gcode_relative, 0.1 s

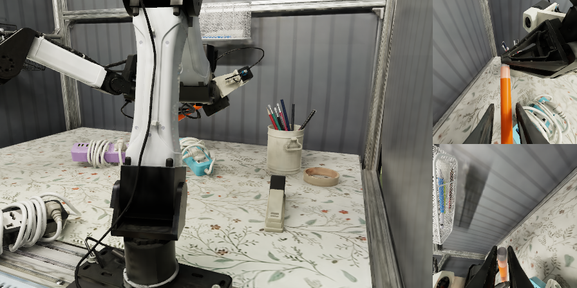R 535 -185 193, 97 16 -17, -6 -52 -85, 14. L 529 -110 154, 26 -93 -26, -97 -25 -6, 33. Camera -300 -512 298, 90 35 -26, 36 -93 0

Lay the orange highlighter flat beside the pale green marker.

T1 G91 G1 X0.0 Y0.0 Z0.0 A0.0 B0.0 C0.0 S8.6
T2 G91 G1 X-0.4 Y-0.5 Z-0.1 A0.2 B-0.1 C0.1 S22.0
